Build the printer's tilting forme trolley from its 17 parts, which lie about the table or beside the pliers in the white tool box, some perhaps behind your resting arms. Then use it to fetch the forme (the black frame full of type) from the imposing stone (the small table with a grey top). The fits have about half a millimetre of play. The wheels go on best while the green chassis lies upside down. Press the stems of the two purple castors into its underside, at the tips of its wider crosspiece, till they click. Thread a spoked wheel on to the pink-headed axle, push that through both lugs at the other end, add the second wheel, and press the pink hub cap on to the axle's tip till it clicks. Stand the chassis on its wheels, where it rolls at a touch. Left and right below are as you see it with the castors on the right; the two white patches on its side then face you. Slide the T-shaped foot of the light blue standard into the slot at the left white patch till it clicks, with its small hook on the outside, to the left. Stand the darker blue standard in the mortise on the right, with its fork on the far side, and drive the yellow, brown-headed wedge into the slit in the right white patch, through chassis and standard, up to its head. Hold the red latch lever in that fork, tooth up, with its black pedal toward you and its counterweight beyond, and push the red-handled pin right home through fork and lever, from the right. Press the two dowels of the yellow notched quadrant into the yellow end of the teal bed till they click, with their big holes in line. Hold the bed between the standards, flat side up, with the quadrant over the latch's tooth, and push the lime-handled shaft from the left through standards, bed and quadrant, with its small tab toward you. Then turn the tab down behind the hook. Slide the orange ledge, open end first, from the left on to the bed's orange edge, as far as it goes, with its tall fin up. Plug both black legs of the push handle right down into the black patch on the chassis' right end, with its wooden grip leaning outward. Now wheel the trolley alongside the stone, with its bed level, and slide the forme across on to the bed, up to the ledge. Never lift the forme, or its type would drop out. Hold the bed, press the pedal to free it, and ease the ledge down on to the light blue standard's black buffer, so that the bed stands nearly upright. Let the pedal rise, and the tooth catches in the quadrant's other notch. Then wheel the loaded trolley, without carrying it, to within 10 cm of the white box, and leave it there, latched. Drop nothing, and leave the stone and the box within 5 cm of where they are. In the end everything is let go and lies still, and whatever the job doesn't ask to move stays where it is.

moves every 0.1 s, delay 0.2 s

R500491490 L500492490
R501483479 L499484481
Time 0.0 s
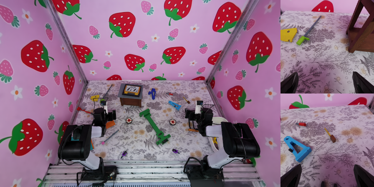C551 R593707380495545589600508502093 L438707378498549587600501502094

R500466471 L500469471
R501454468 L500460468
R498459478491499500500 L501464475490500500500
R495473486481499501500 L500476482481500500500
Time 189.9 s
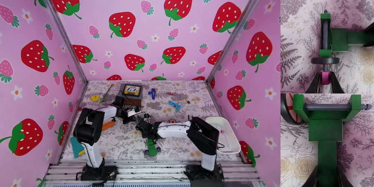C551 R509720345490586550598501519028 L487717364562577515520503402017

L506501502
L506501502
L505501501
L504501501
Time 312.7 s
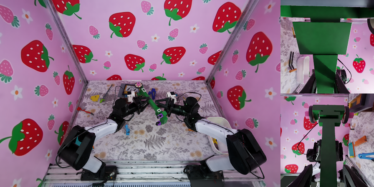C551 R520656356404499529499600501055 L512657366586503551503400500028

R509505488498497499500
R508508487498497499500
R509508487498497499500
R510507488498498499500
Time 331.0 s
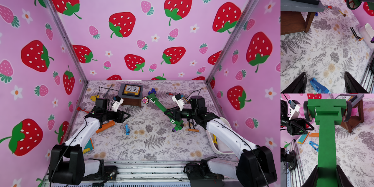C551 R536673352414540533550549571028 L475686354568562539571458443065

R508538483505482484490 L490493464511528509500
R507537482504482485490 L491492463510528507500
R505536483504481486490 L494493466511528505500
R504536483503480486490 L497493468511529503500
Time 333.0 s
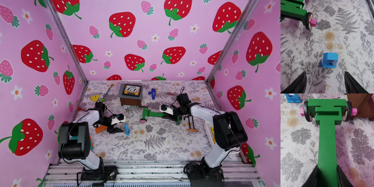C551 R537704365429569517512488598028 L468705343574567507506505400065

R498527466483496500490 L507501493497503496500
R498524466483496500490 L507499492497502496500
R498523466483496501490 L507498492497502496500
R498523466483496501490 L507498492496502495500
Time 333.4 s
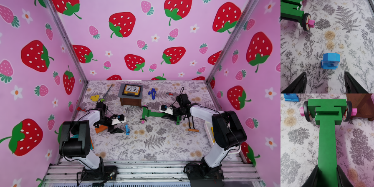C551 R537706366429568518512486598028 L468707344574567507503507400065

R499523466483496501490 L507498492496502496500
R499520468483496501490 L506498492496501496500
R498512473486496502490 L504497493497501497500
R498504480490497502490 L502498495497500498500
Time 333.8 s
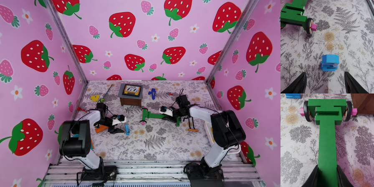C551 R537709363430570515511491599028 L469707343575566506502506400065

R498500486493498502490 L501499496
R499499491495499501490
R500500495
R501500498
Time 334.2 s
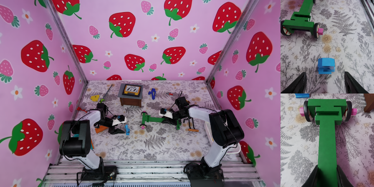C551 R537711358428570506509500600028 L470706342577564504502504400065

hold
hold
hold
R500499502
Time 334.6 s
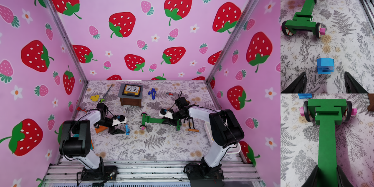C551 R537711357428570505508502600028 L470706342577564504502503400065

R500499502
R500499502
R500499502
R500499502
hold
hold
R500499502
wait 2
R500502502
R500504502
R500507502502500499490
R500509502
R501509501
R501510499
R502510497
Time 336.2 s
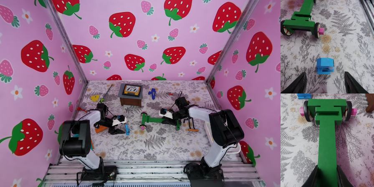C551 R537711358428569506508500600028 L470706342577564503502503400065

R502510497
R502510496
R502509496
R502508497
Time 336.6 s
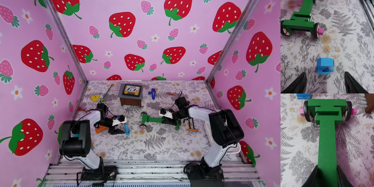C551 R537712358428569506508500600028 L470706342577564503502503400065

R501505499
R501504500
R501504499
R502504499
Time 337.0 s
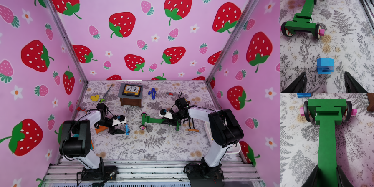C551 R537713357428569506508500600028 L470706342577564504502503400065

R502504499
R502504499
R501504499
R501504499
R502503499
R502503499
R502503499
R500500500500500500490
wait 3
L501503500
L502505500
L503508500
L504509501
L503507501
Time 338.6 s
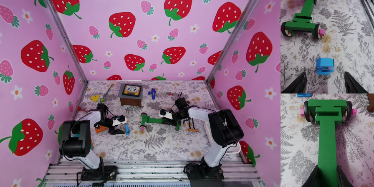C551 R537713357428569506508500600028 L470707341577564504502504400065

L503508502499501500500
L503509501
L504512501
L504513500
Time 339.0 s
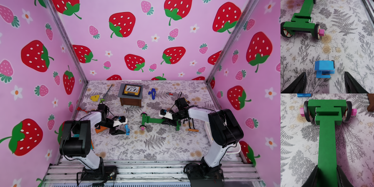C551 R537713357428569506508500600028 L471708342577564504501505400065

L503511500
L503511500
L503511501
L504513500
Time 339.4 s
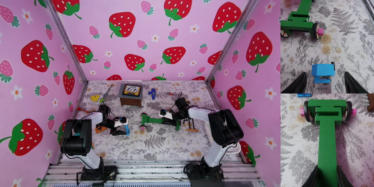C551 R537713357428569506508500600028 L473710342577564504501505400065

L504514500
L503511501
L503511501
L503511501
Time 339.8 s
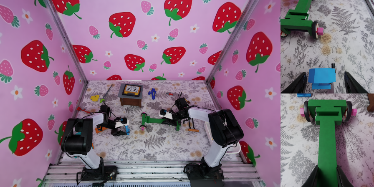C551 R537713357428569506508500600028 L474713341577564503500505400065

L504513500
L504514500
L503511500
L502509501
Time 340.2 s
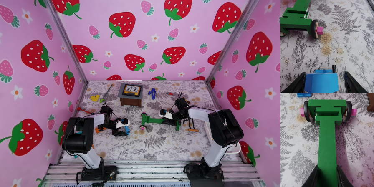C551 R537713357428569506508500600028 L475715342577564503501505400065

L501506501
L501506500
L500506499
L500506499
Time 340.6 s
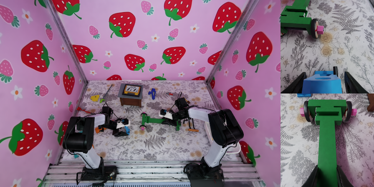C551 R537713357428569506508500600028 L475716342577564504501505400065

L500505499
L500503500
hold
hold
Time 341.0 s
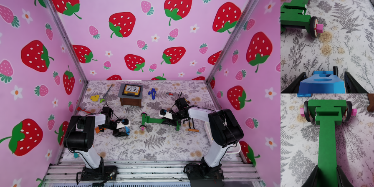C551 R537713357428569506508500600028 L475717342577564503501503400065

L500499500500500500460
L500499500500500500460
L500499500500500500460
L500499500500500500462
